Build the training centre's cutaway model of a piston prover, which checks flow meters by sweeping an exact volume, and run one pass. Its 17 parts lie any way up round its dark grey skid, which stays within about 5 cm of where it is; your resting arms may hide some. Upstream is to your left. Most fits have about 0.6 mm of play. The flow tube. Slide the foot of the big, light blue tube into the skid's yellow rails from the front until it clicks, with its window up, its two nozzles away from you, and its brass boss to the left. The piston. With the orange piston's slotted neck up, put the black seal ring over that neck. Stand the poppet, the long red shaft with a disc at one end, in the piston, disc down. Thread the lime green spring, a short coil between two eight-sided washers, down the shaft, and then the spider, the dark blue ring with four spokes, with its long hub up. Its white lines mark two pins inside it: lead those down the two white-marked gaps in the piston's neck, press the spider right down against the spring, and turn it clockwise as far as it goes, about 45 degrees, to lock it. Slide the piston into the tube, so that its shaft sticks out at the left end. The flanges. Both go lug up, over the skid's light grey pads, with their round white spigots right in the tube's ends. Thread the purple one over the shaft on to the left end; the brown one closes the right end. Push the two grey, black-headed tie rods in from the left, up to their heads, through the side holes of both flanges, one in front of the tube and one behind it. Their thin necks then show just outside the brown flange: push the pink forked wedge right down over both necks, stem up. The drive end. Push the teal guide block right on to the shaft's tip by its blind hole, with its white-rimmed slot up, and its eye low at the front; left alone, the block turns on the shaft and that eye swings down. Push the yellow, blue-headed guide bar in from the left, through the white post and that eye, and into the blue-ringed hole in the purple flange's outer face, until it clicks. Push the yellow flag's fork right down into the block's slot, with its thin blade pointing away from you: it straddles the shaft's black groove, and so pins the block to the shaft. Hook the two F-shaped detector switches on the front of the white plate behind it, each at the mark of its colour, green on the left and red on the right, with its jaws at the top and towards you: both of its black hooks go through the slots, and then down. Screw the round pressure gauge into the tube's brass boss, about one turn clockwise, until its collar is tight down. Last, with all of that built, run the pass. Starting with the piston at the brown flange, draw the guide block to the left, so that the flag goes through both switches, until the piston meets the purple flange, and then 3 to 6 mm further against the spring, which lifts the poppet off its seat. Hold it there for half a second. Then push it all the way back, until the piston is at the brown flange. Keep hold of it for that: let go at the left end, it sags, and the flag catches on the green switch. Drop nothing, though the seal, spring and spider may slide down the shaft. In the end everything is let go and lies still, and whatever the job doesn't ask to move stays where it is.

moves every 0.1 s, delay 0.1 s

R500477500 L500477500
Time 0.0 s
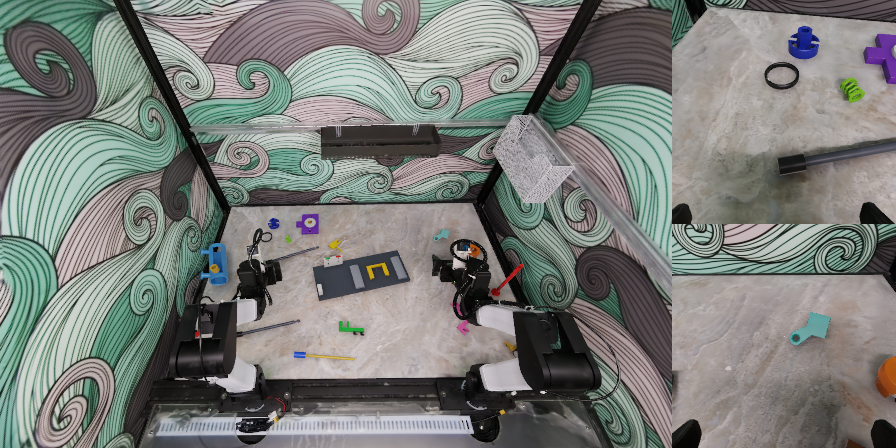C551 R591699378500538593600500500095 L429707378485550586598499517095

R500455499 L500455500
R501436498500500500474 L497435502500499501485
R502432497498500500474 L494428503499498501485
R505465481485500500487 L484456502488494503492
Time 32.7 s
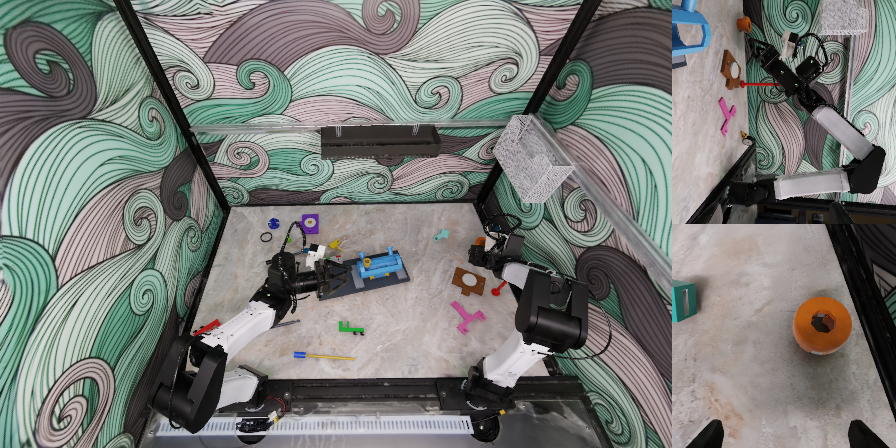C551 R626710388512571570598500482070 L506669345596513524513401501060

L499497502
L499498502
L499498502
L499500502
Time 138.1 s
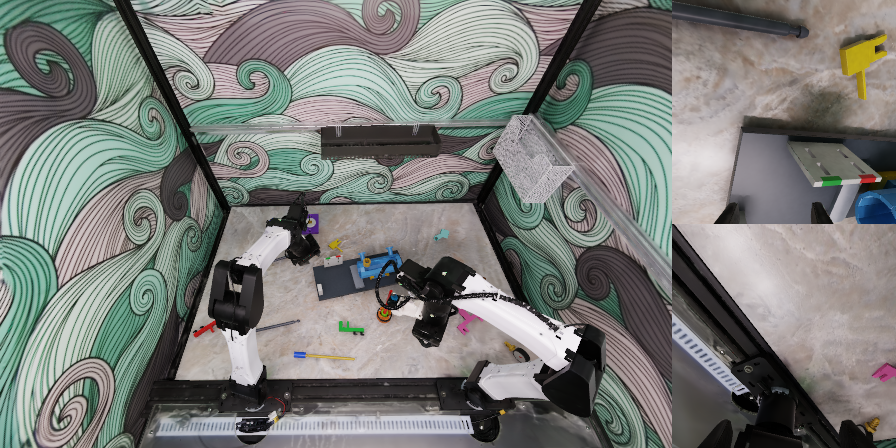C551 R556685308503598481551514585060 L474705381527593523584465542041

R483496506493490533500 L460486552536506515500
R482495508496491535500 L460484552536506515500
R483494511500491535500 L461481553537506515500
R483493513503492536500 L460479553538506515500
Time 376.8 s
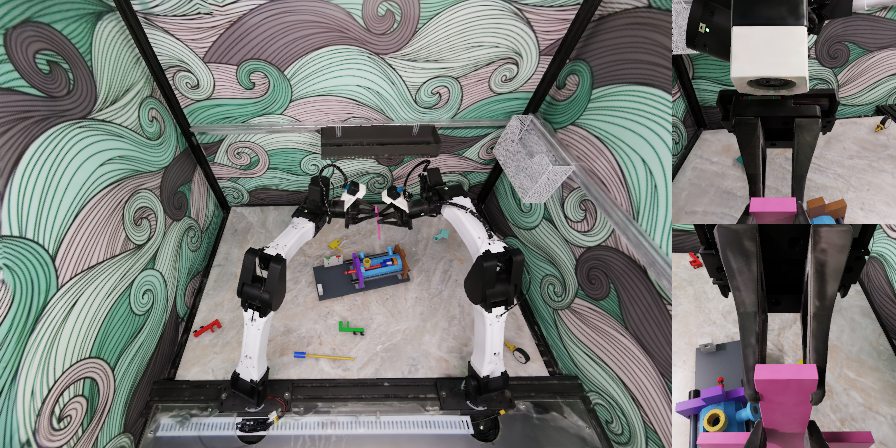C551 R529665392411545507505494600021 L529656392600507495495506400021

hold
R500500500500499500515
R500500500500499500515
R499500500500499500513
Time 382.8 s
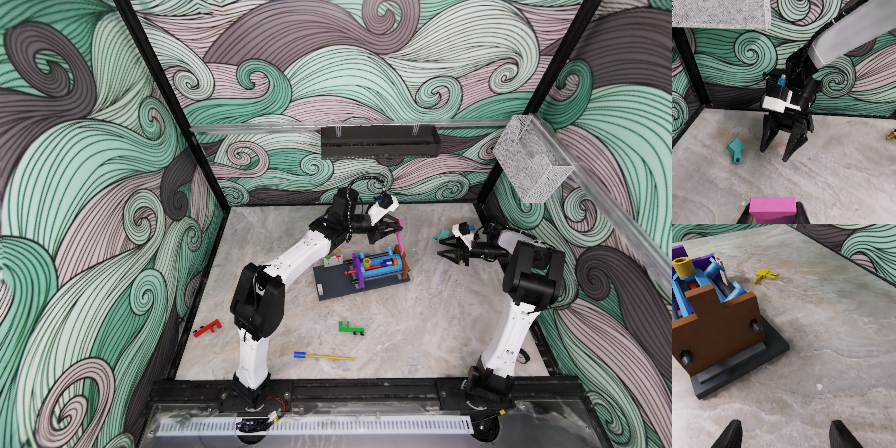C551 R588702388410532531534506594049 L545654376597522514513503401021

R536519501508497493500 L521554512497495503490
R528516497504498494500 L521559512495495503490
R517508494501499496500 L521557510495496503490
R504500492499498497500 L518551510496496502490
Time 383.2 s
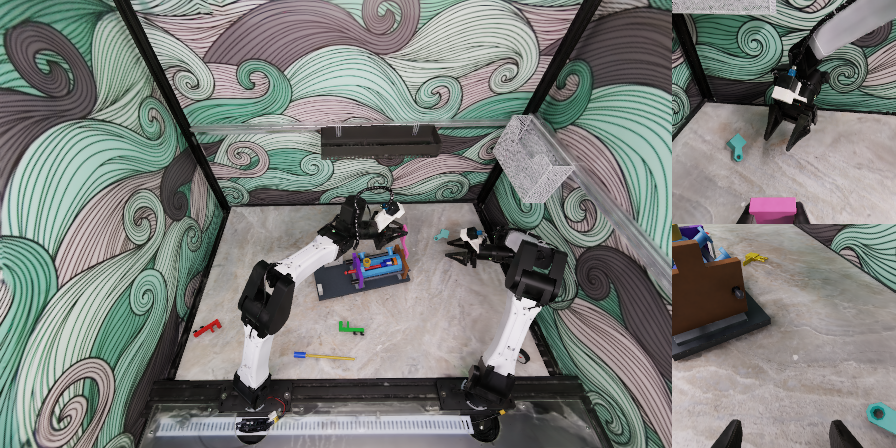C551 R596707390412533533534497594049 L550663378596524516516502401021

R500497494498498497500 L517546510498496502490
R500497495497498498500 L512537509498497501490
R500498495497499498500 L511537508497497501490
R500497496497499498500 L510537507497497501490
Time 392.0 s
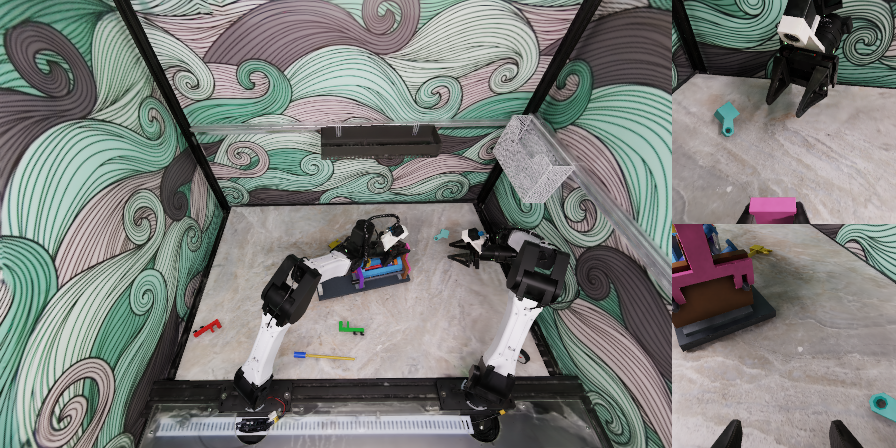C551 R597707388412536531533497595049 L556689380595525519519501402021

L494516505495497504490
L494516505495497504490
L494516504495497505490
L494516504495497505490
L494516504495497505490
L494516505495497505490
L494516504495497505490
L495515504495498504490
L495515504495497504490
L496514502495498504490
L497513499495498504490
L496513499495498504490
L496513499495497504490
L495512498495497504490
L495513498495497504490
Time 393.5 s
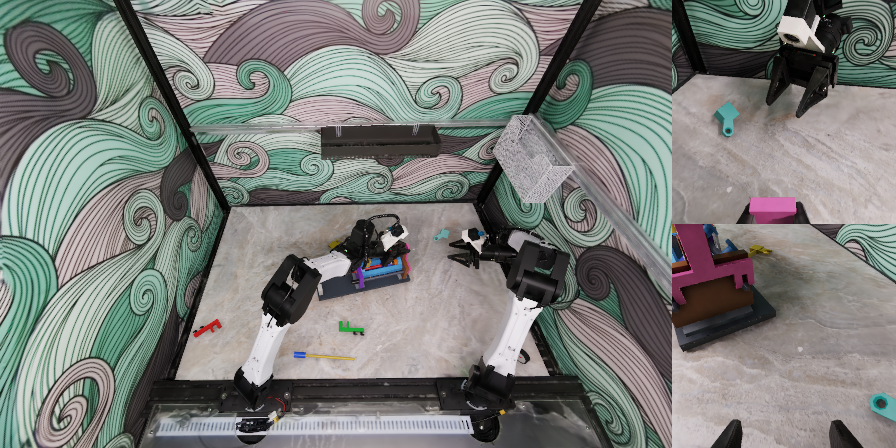C551 R597707388412536531533497595049 L557689380595524519519502402021

L495514499495497504490
L495515499495497505490
L496516499495497505490
L496518499495497505490
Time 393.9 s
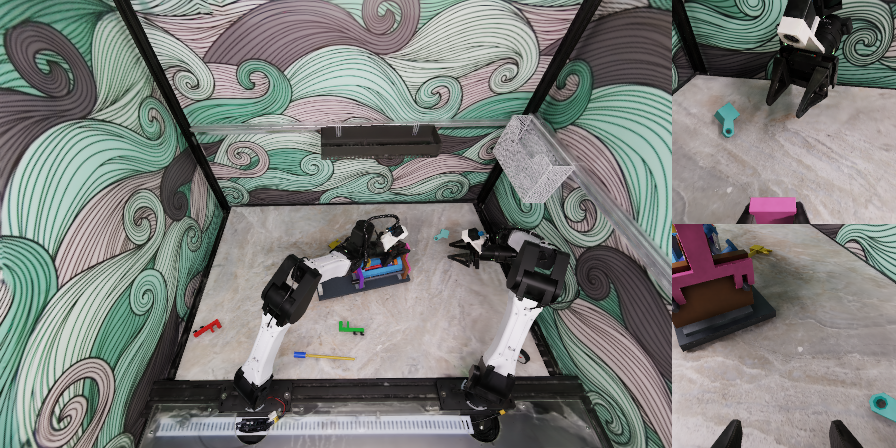C551 R597707388412536531533497595049 L556689380595524519519502402021

L496519499495497505490
L496519499495497505490
L496519499495497505490
L496519499495497505490
L496519499495497505490
L496519499495497505490
L496519499495497505490
L496519499495497505490
L496519499495497505490
L496519499495497505490
L497519499495498505490
L495518500495497505490
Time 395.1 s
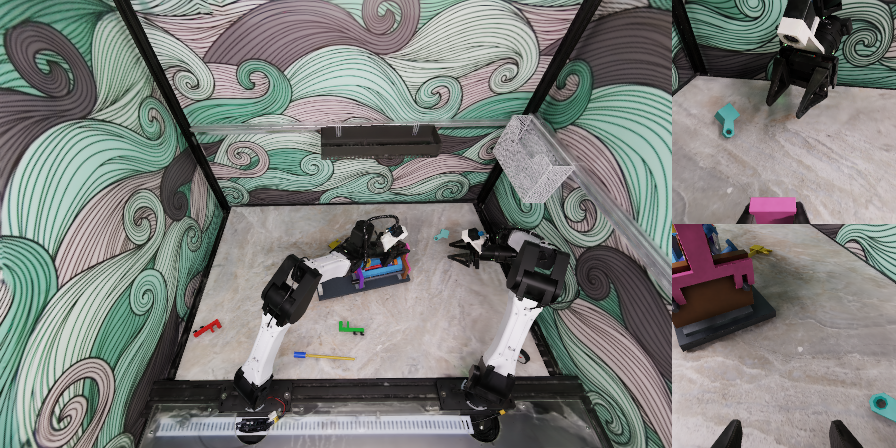C551 R597707388412536531533497595049 L556689380595523519519502402021

L493517501495497505490
L492515501495497505490
L492514500494497505490
L492514500494497505490
L492514500494497505490
L492514500495497505490
L492514500495497505490
L492514500495497505490
L492513501495497505490
L492513501495497505490
L492513501495497505490
L492513501495497505490
L492513501495497505490
L492513501495497505490
L492513501495497505490
L493510501495497505490
L493507501495497505490
L494505500495497505490
L496502498495497505490
L496500498495497505490
L496497499495497505490
L496497499495497505490
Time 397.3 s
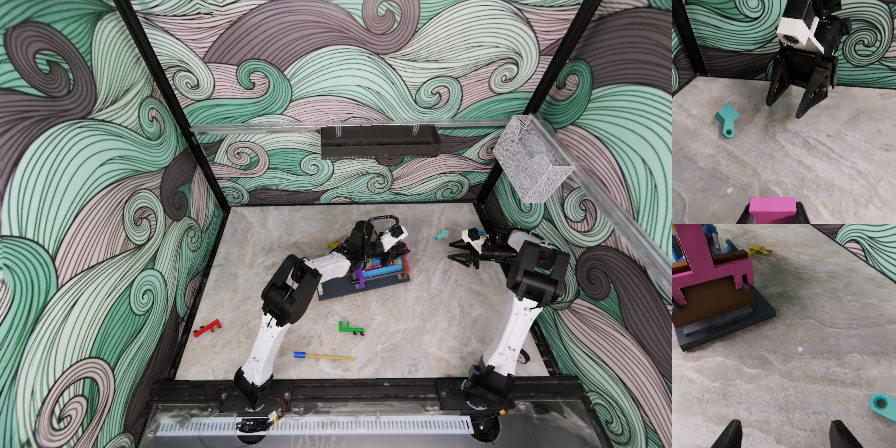C551 R597707388412536531533497595049 L556690380595524519519502402021

L496497499495497505490
L496498498495498504490
L496497498495498504490
L495498498496498504490
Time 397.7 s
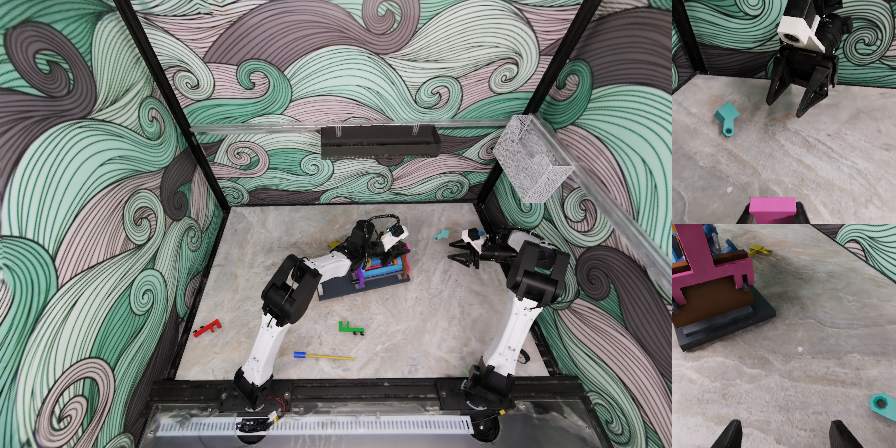C551 R597707388412536531533497595049 L557689380595525519519502402021

L495498498496498504490
L496498498496498503490
L497498498497499502490
L497498498497500501490
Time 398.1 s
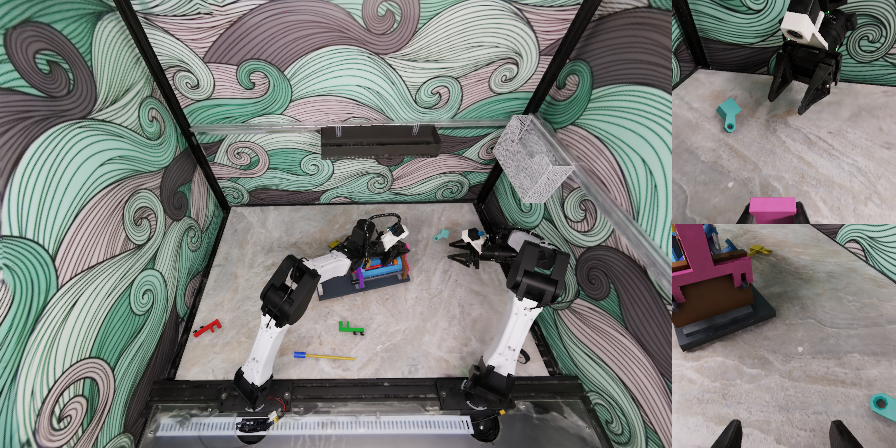C551 R597707388412536531533497595049 L556689380594527520521501402021

L497498498
L497498498
L497501498
L497503498
L497505498
L497507498
L497510498
L497512498
L497515498
L497517498
L497516498
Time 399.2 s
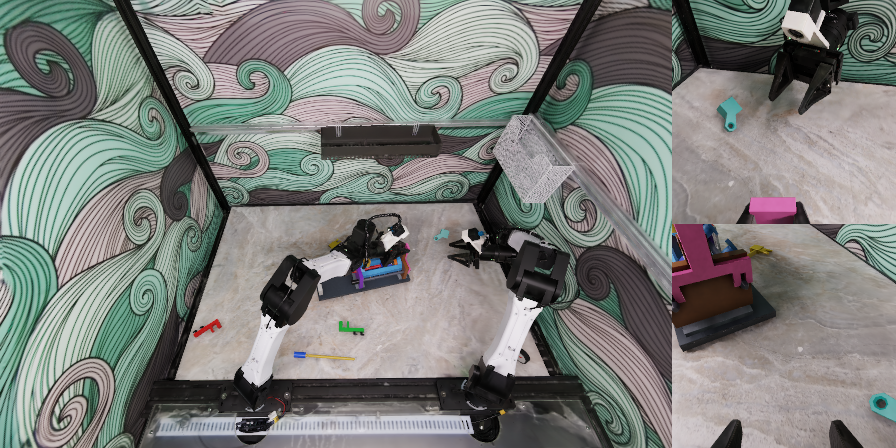C551 R597707388412536531533497595049 L556689380594527521521501402021

L497516498497500501490
L497516498497500501490
L497516498497500501490
L498516498497500501490
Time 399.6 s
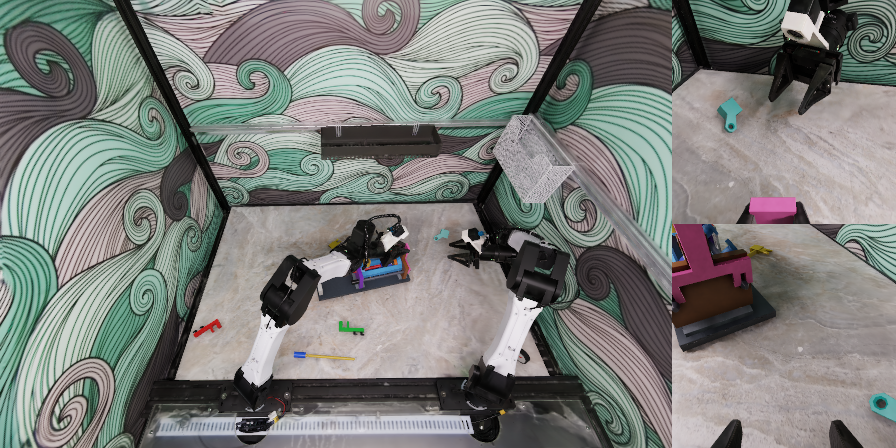C551 R597707388412536531533497595049 L556689380594527521521502402021

L498516499496500501490
L498516499496500502490
L498516499496500502490
L499516499496500501490
L500516500496500501490
L501516500496500502490
L503516501497500502490
L503516501497500501490
L502516501497500501490
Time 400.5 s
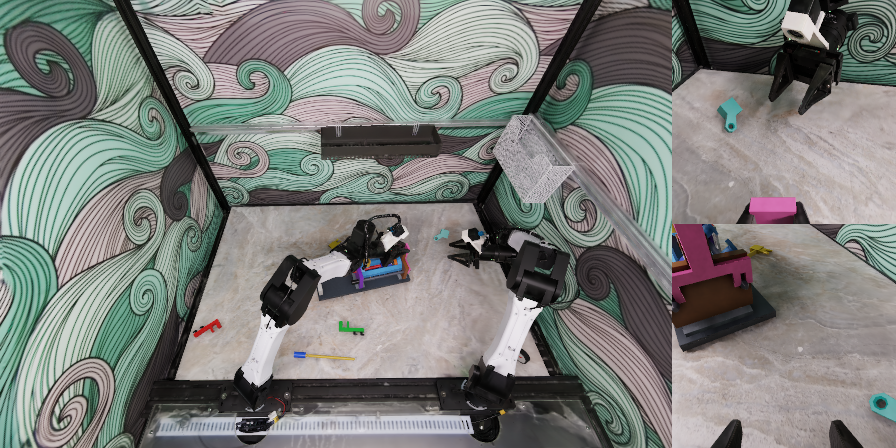C551 R597707388412536531533497595049 L556689380594527521521501402021

L502516501497500501490
L502516501497500501490
L502516501497500501490
L502516500497500501490
L502516500
L502516500
L502516500
L502516500
L504516501
L505516502
L507515502
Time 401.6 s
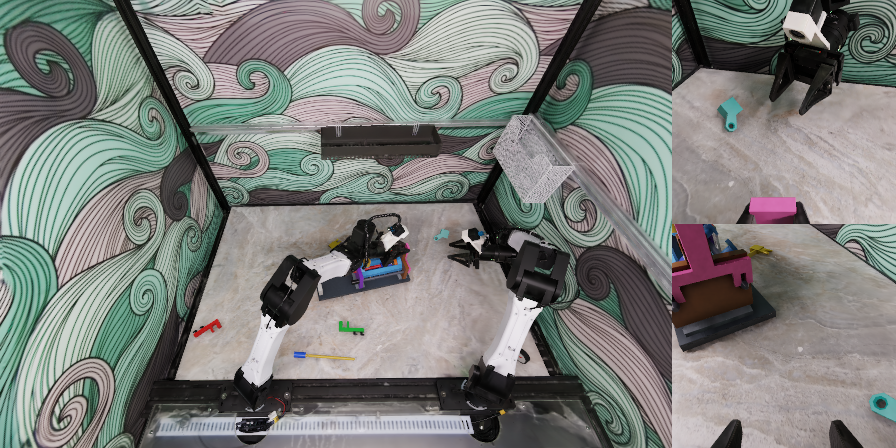C551 R597707388412536531533497595049 L556689380594527521522500402021

L508516502
L509517502
L509517502
L508517501
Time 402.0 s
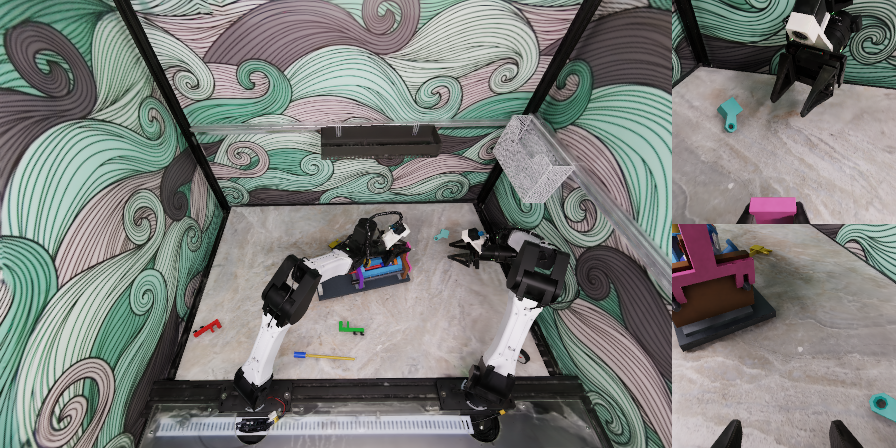C551 R597707388412536531533497595049 L557689381594528521522499402021

L500500500500500500490
L500500500
hold
L502501498
L502498499
L503495499
L504492499
L504490499
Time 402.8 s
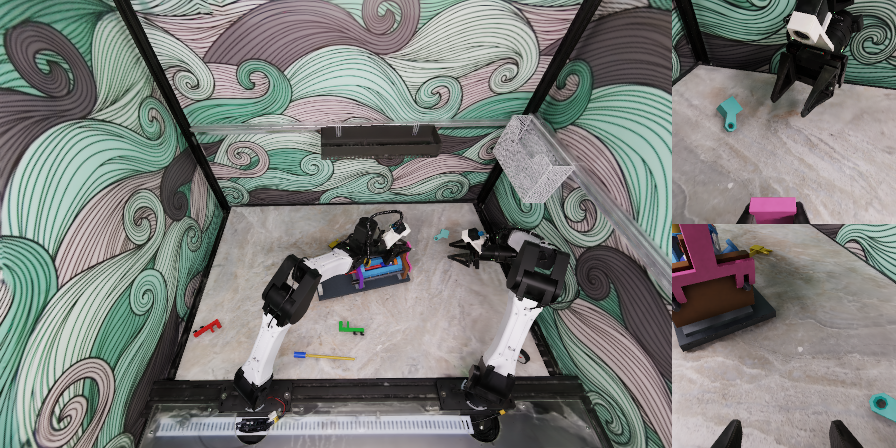C551 R597707388412536531533497595049 L557689381594529521522498403021

L504490499
L504491498
L504491498
L504491498
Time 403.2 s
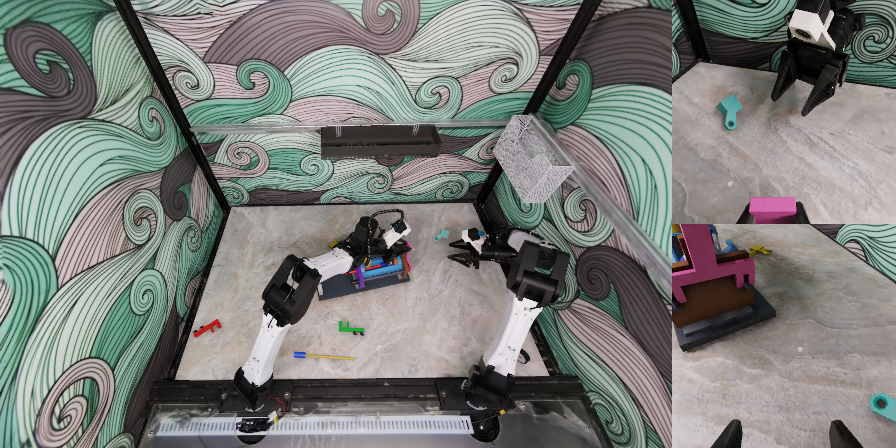C551 R597707388412536531533497595049 L558689381593530521523497403021

L504490498
L503491499
L502492499
L502492500
L502492500
L501492500
L501492500
L501492500
L501492500
L501492501
L501493501
L501493501
L501493501
L501493501
L501493501
L501493501
L501493501
L501493501
L501493501
L501494501
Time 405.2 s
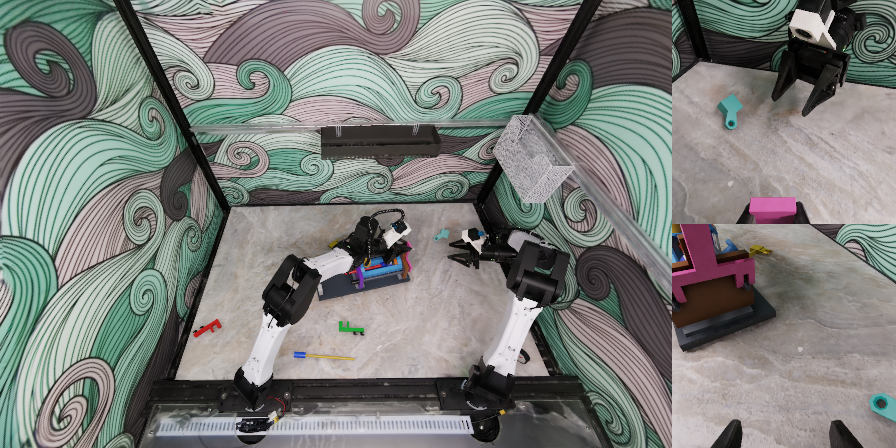C551 R597707388412536531533497595049 L558689381593530521523497403021

L501494501
L501494501
L501494501
L500495500
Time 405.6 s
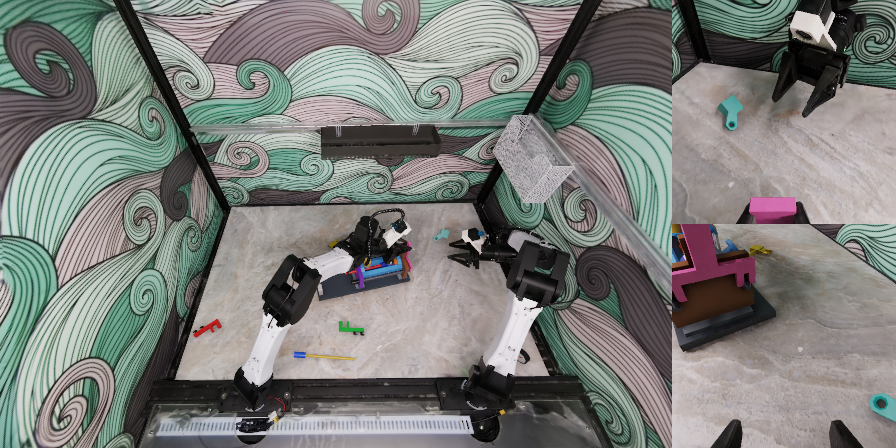C551 R597707388412536531533497595049 L558689382593530521523497403021

L500496500
L500497500
L500497500
L500497500
L500498499
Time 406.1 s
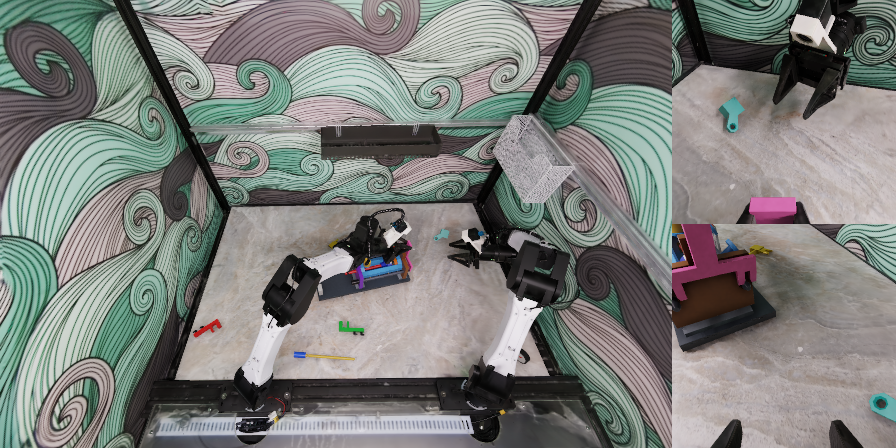C551 R597707388412536531533497595049 L558688382593529522523498403021

hold
hold
L500502499
L500504499
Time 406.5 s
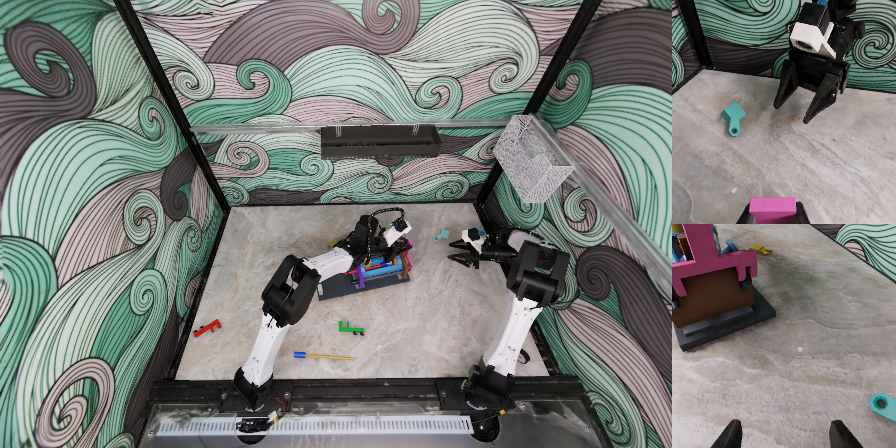C551 R597707388412536531533497595049 L558687382593528522523499403021

L499503499
L499504499
L499504499
L500503499
L500503499
L500503499
L496503500
L493503501
L492502501
L493499498501502499490
L493497497502502498490
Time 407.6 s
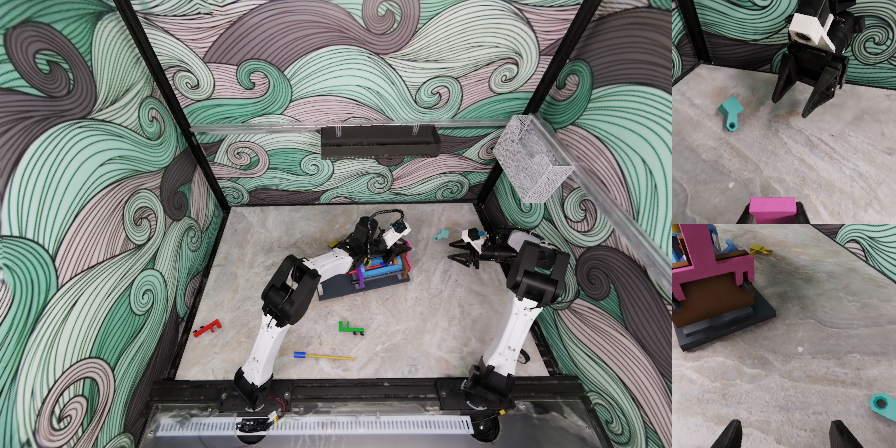C551 R597707388412536531533497595049 L557688381593529521523498403021

L493497498502502498490
L494497498502502498490
L495497500
L495497500
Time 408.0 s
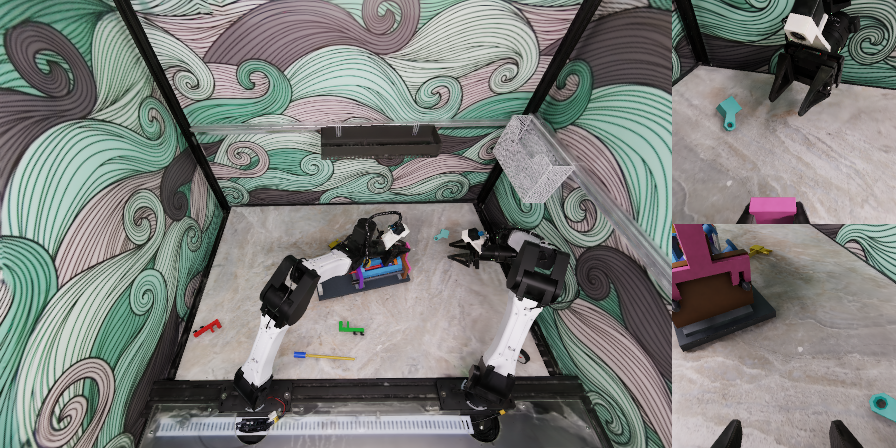C551 R597707388412536531533497595049 L556689380594528521522498403021

L496498501
L496498501
L496498501
L496498501
L496498501
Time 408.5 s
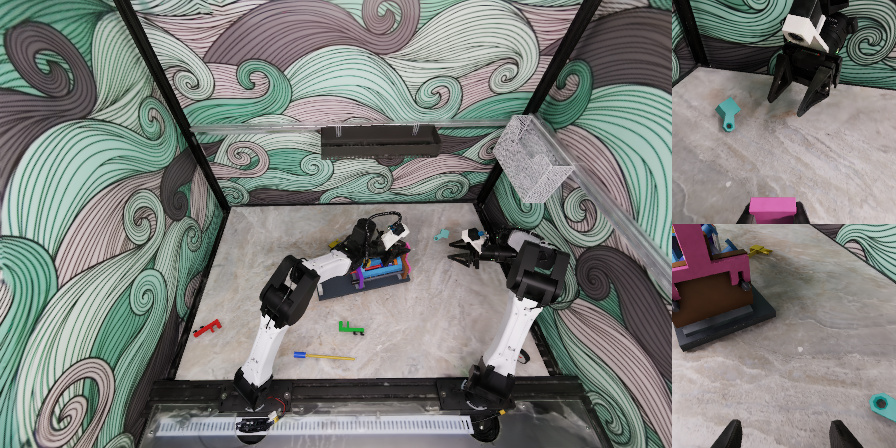C551 R597707388412536531533497595049 L556688380594527520521498402021

L496498502
L496499502
L497499502
L497499502
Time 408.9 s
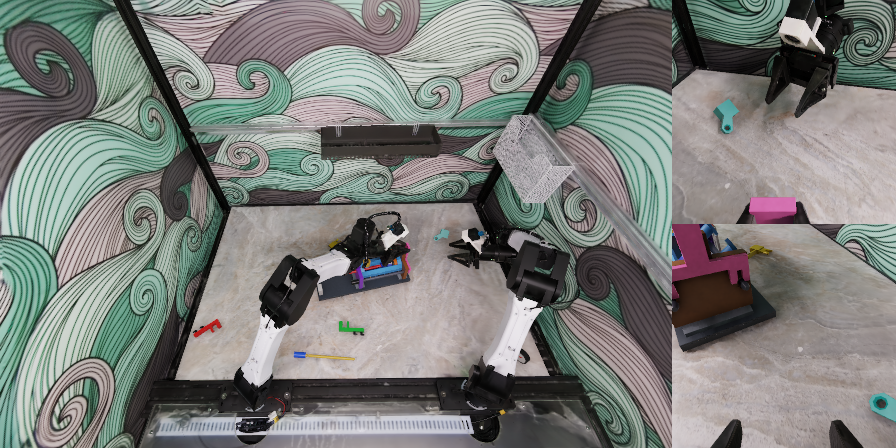C551 R597707388412536531533497595049 L556688379594527519520499402021

L497500502
L497500503
L497500502
L497500502
L497502502
L497503502
L497505502
L498506502
L498508502
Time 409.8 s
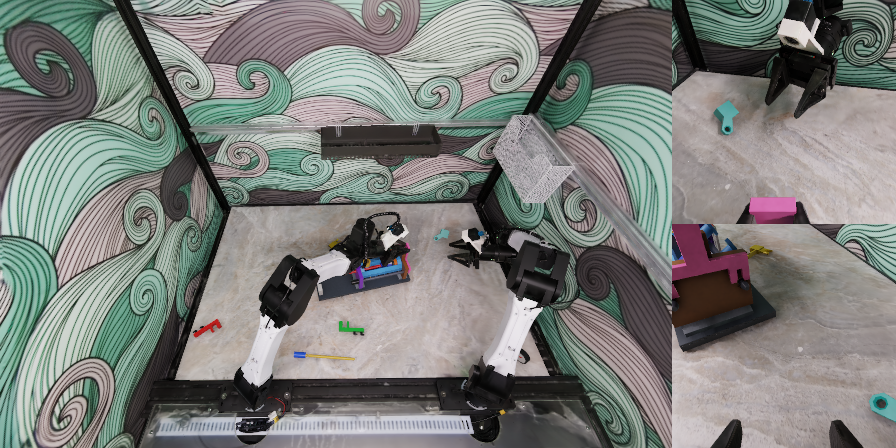C551 R597707388412536531533497595049 L556688379595526519520500402021

L498510502
L498512502
L498514503
L498517503
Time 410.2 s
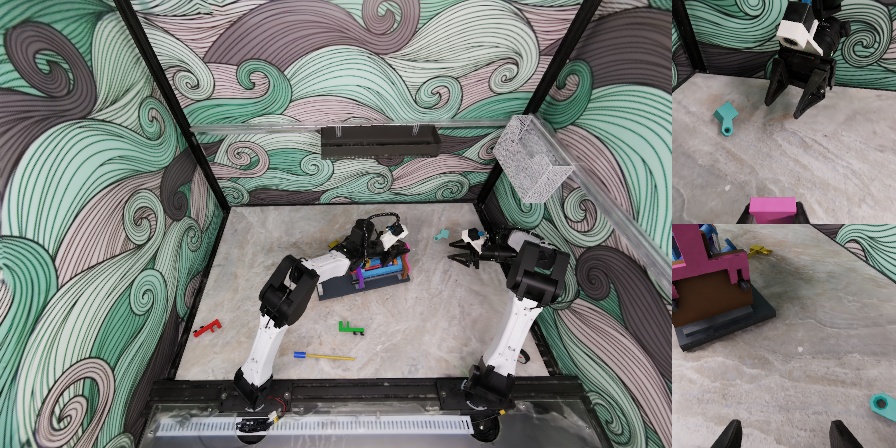C551 R597707388412536531533497595049 L556688379595525519519500402021

L498520503498499502490
L500522502498499503490
L501525501498499503490
L501525501498499503490
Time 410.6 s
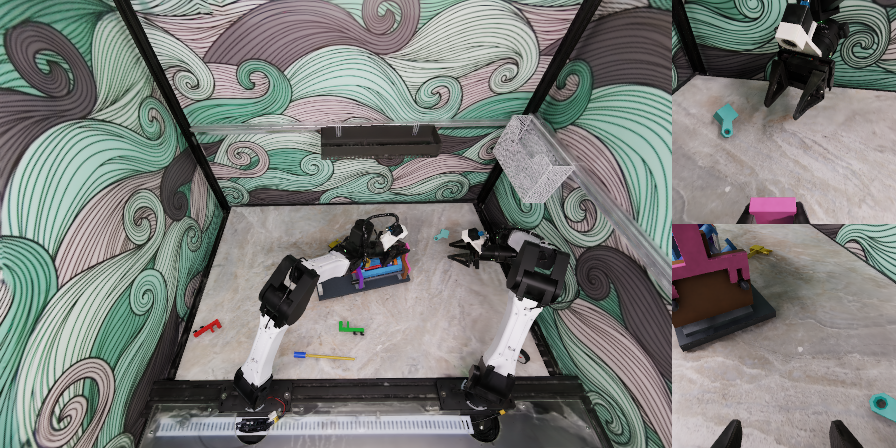C551 R597707388412536531533497595049 L556688379595524519519501402021

L502525501497499503490
L501525501497499503490
L501525501497499503490
L501525501497499503490
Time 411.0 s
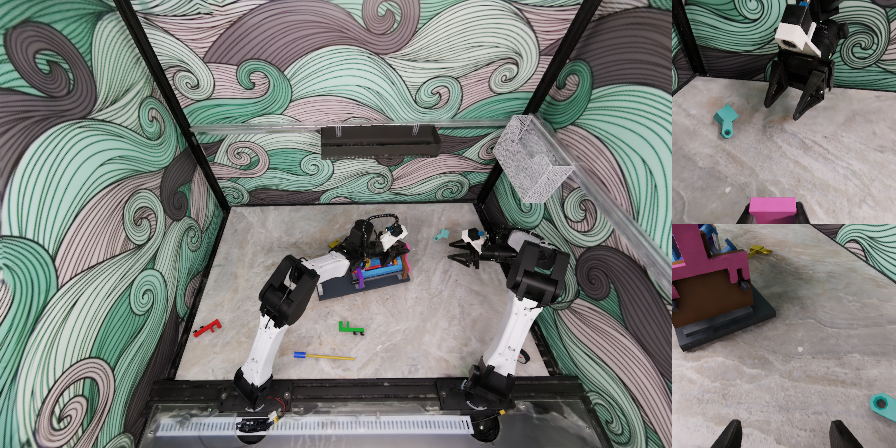C551 R597707388412536531533497595049 L556688379595524519519501402021

L502525501497499504490
L502525501497499504490
L501523501497499504490
L501520501497499503490
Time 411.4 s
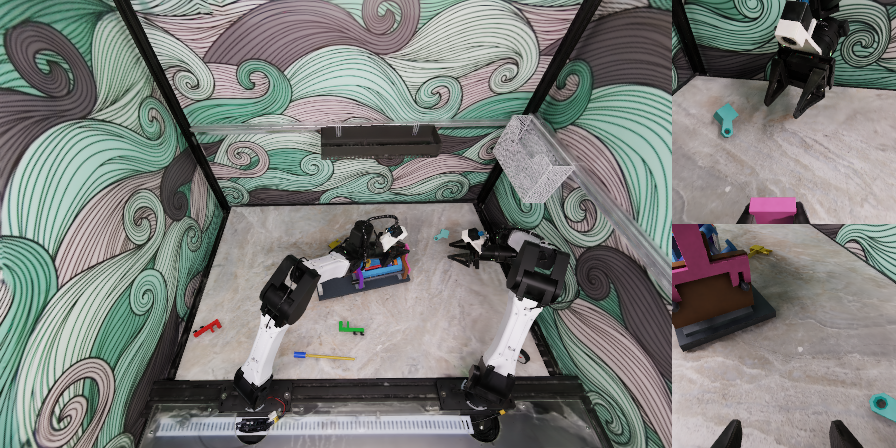C551 R597707388412536531533497595049 L556689379595524519519502402021

L501515500497499503490
L501513499497499503490
L501510499497499503490
L501509498497500502490
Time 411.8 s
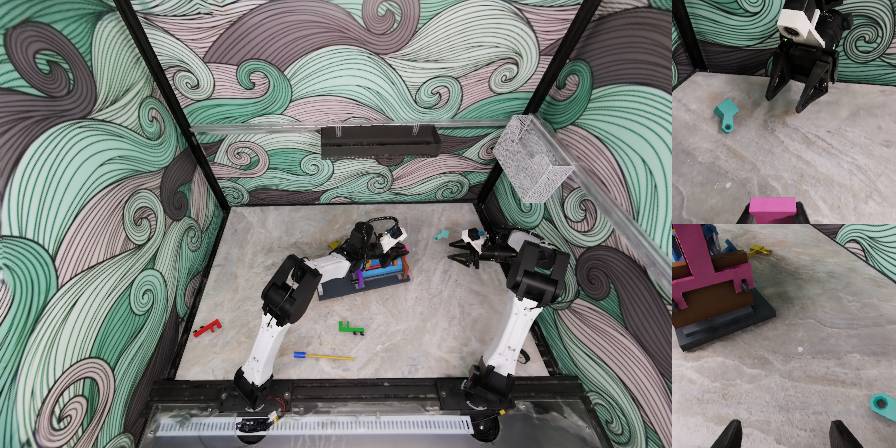C551 R597707388412536531533497595049 L556691380595524519519502402021

L501509498497500502490
L501509498497500502490
L500508498497500502490
L500508498497500502490
L501509498497500502490
L501511498497500502490
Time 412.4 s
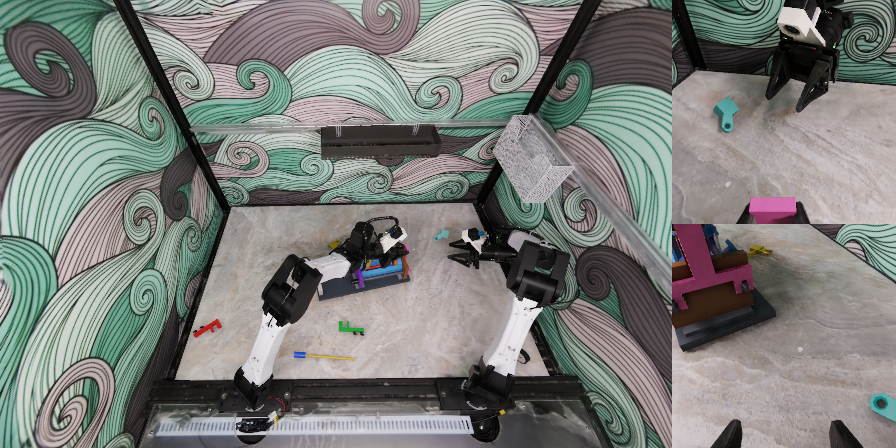C551 R597707388412536531533497595049 L556692380595525519519501402021

L501512498497499502490
L501514498497499503490
L501515498497499503490
L501517499497499503490
L500516499497499503490
L500516499497499503490
L500516499497499503490
L501516499497499503490
L501516499497499503490
L501515499497499503490
L500516499497499503490
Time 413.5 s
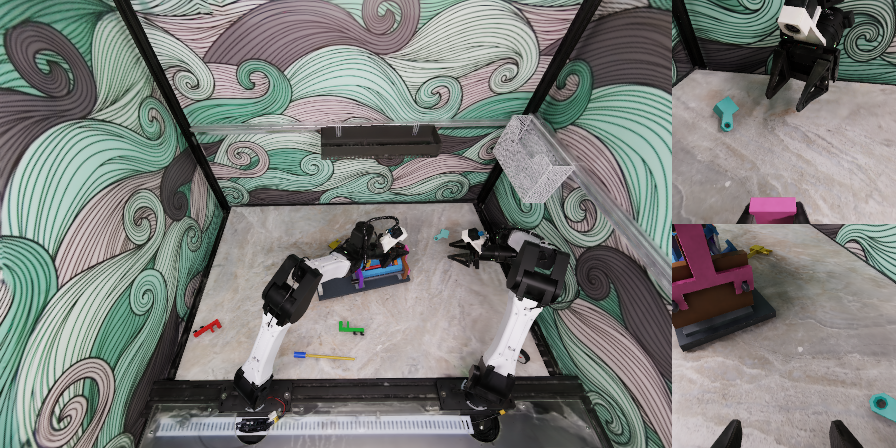C551 R597707388412536531533497595049 L556692380595525519519501402021

L500515499497499503490
L500515499497499503490
L500515499497499503490
L501515499498499503490
L501516499498499503490
L500516499498499503490
L500517499497499503490
L500517499497499503490
L500517499497499503490
L500518499497499503490
L500518499497499503490
L500519498497499503490
L500519498497499503490
L500520498497499503490
L500520498497499503490
L500520498497499503490
L500520499497499503490
L500520499497499503490
L500520498497499503490
L500520498497499503490
L500520498497499503490
L499520498497499503490
L498519497497499503490
L497519497497499503490
L497519496497499503490
L497518495497499503490
L496518494497499504490
L496517494496499504490
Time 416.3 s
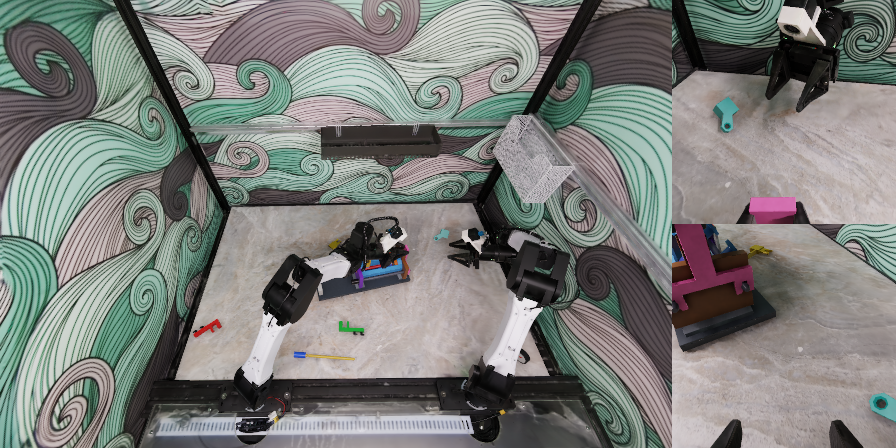C551 R597707388412536531533497595049 L556692380595524519519502402021

L495516493496499504490
L495515494496499504490
L496515494496499504490
L496516494496499504490
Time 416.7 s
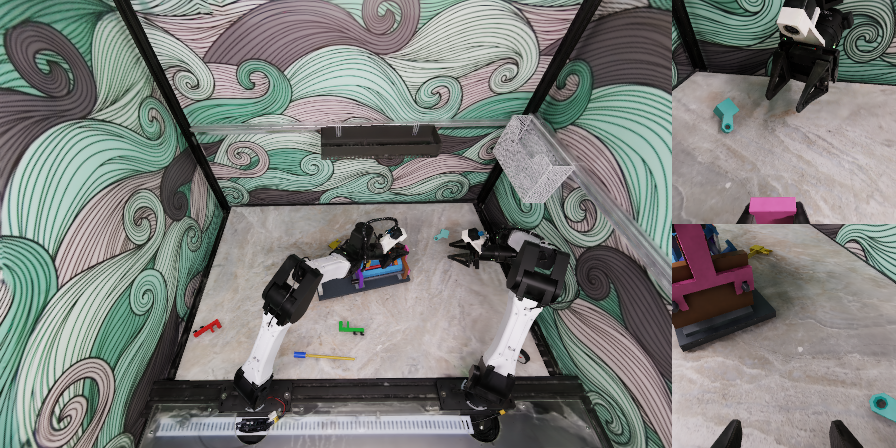C551 R597707388412536531533497595049 L556692380595524519519502402021

L496515494496499504490
L496515494496499504490
L496515494496499504490
L496515494496499504490
L496515494496499504490
L496515494496499504490
L496515494496499504490
L497513495496499504490
L498510496496499504490
L498507497496499504490
L500505498496499504490
L499505498496499504522
L499505498496499503522
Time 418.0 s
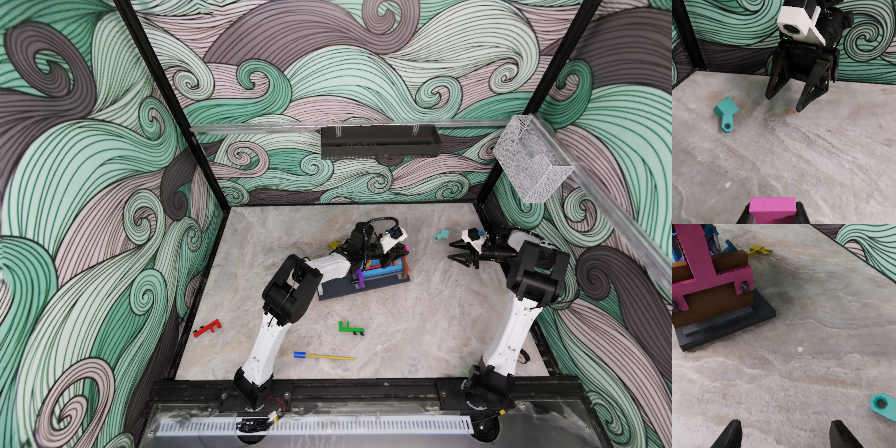C551 R597707388412536531533497595049 L556692380595525519519501402022

L499503498497499502519
L500493500
L502480500504500496500
L502480500504500496500
